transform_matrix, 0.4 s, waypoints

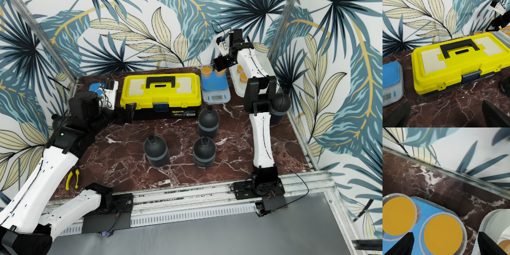R 629 -257 110, 57 23 -79, 39 -92 2, 76. L 289 184 279, 82 -33 -47, -38 -93 0, 86. Camera -181 -28 852, 51 -4 -86, -10 -99 -2
right matrix: 0.724 0.391 0.568 0.629 0.318 -0.920 0.228 -0.257 0.612 0.015 -0.791 0.110; gripper: 0.076
left matrix: 0.432 -0.378 0.819 0.289 -0.178 -0.926 -0.333 0.184 0.884 -0.002 -0.468 0.279; gripper: 0.086

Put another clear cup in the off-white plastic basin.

right matrix: 0.739 0.384 0.553 0.631 0.312 -0.923 0.224 -0.254 0.597 0.007 -0.802 0.086
left matrix: 0.432 -0.378 0.819 0.289 -0.178 -0.926 -0.333 0.185 0.884 -0.002 -0.467 0.279
